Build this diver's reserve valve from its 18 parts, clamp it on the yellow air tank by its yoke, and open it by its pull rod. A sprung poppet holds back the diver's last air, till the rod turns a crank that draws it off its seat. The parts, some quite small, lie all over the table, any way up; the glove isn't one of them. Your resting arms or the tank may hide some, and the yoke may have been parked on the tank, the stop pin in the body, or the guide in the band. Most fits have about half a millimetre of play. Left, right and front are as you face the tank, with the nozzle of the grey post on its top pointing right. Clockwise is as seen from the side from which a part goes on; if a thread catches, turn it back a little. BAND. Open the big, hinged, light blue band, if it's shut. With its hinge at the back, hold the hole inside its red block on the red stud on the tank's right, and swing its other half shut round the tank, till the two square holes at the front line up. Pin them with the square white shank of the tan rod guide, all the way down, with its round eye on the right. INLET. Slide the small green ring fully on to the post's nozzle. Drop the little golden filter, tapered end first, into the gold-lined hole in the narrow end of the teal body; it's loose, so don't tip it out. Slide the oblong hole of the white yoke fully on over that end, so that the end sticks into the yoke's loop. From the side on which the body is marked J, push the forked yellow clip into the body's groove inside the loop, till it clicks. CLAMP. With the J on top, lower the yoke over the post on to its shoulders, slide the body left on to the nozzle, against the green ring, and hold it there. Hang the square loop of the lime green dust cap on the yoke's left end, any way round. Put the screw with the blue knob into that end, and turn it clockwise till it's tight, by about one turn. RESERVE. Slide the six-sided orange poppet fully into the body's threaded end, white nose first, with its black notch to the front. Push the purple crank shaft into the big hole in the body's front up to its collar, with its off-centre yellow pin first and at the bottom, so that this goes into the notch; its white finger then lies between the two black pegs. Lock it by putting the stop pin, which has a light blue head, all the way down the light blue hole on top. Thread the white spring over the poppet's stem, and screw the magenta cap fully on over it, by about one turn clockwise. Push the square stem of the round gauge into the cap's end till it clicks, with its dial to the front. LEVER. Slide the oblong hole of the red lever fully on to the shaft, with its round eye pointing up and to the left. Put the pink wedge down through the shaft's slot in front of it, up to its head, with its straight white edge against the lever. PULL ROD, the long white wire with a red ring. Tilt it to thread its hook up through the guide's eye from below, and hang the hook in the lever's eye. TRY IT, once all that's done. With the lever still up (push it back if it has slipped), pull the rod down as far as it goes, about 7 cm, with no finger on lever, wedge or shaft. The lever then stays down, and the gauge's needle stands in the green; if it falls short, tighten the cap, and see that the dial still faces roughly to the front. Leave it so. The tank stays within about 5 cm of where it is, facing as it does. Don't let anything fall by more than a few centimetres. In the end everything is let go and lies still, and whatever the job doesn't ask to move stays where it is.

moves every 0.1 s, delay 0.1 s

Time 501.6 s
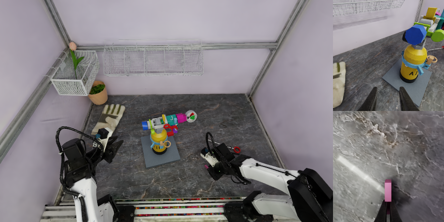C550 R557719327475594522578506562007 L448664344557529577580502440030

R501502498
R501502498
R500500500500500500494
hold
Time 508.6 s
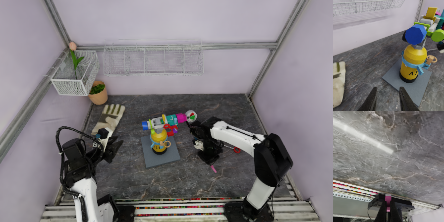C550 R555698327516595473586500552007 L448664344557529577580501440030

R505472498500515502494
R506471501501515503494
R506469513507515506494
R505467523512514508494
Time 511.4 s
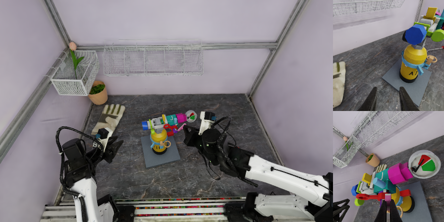C550 R520646348452528583576561522007 L448664344557529577580501440030

R498491504504502506494
R498492503503501505494
R497494502502500504494
R498497501
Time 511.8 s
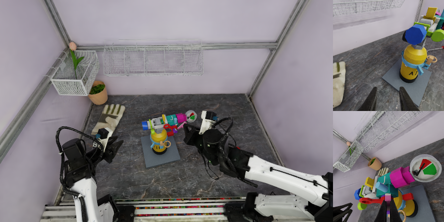C550 R520644349453524585573564523007 L448664344557529577580501440030

hold
R499502501
R499502500
R499502500
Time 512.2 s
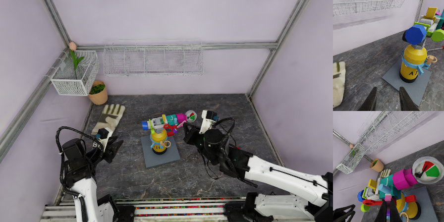C550 R519643349452521585572565524007 L448664344557529577580501440030

R499503500
R499502500
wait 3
R499502499
R498503498
R498505498499500500494
R497506498
R498505498
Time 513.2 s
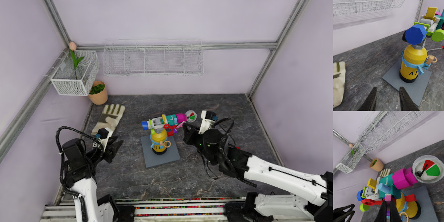C550 R519644349452522585572565523007 L448664344557529577580501440030

R499504499
R500502499
hold
hold
R499503499
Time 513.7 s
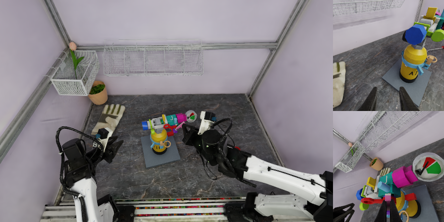C550 R518645349452523585572565523007 L448664344557529577580501440030

R498503499501500499494
R497503500
R497502500
R496503500
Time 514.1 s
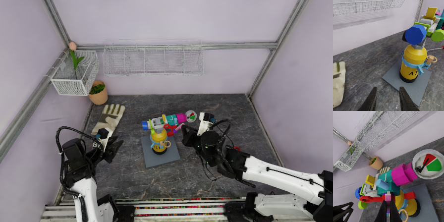C550 R518646349452524584572565523007 L448664344557529577580501440030

R495504500
R495505500
R494505500
R495504500
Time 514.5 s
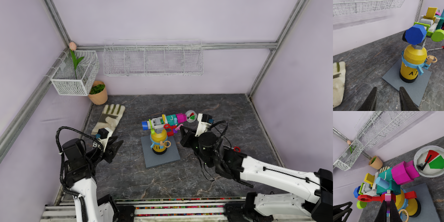C550 R516648349452523584573565523007 L448664344557529577580501440030

R495505500
R495505499
R496505499
R495505499
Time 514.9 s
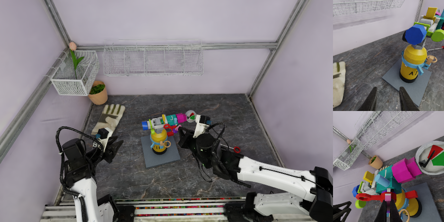C550 R514650348452523585573565524007 L448664344557529577580501440030

R495506499
R495506499
R497504499
R498503499
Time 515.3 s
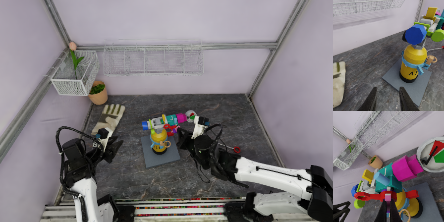C550 R513651348452523585573565523007 L448664344557529577580501440030

R498503499
R498502499
R498502499
R498502499
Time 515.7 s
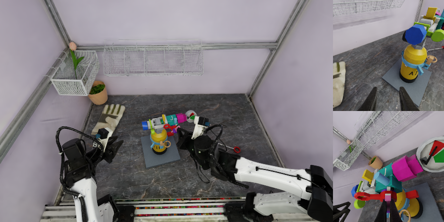C550 R513651348453522585573565523007 L448664344557529577580501440030

R498502499
R498502499
R498502499
R499502500
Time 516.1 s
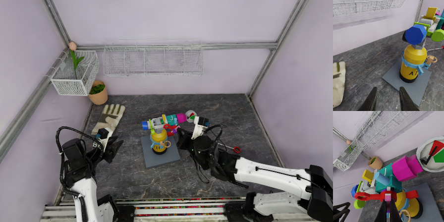C550 R513651348453522586573565523007 L448664344557529577580501440030

R499502500
R499502500
R499502500
hold
R497511496498497497494
R494521491495495494494
R492528489493493492494
R490534487492492490494
R490534487492492490494
R491533487492492490494
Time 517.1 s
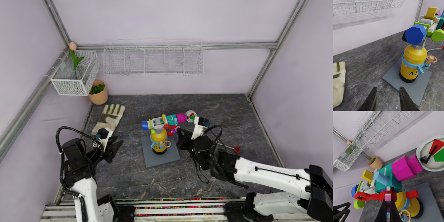C550 R513651348453522586572565523007 L448664344557529577580501440030

R492531489493492490494
R493529491493493490494
R494528491493494491494
R494526492494494492494
R494524492494494492494
R495523493494495492494
R496517495496496494494
R498511497497498496494
R500505500499499497494
R502499502500501499494
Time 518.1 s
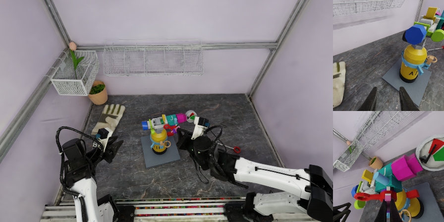C550 R513651348453522586572566522007 L448664344557529577580501440030

R502499501
R501499501
R502499501
R501500501
R501500501
R501499501
R501499501
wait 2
R501499501500500499518
R501500501500500499518
R501499501500500500514
R502494501
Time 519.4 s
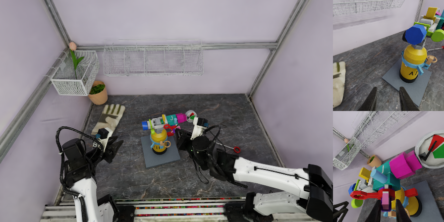C550 R513653348453524585573564522024 L448664344557529577580501440030

R502491501
R502491501
R508497489501500500500
R515502478501500497500
R522500476501499490500
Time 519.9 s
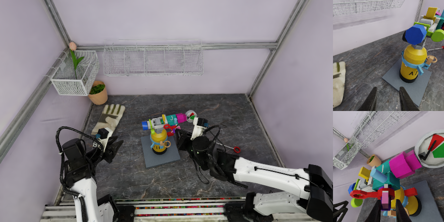C550 R513652347453524585573565522024 L448664344557529577580501440030

R527502480500498483500
R538505497498498471536
R547507509497497461536
R556510516494496454518
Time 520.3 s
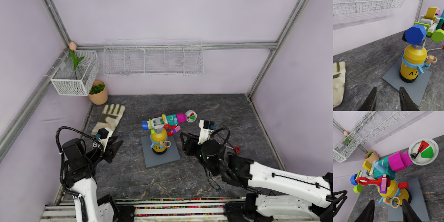C550 R521649342454530584581553525050 L448664344557529577580501440030

R560518514490494450500
R564531508481491446500
R569538505475489444500
R570548506466488447500
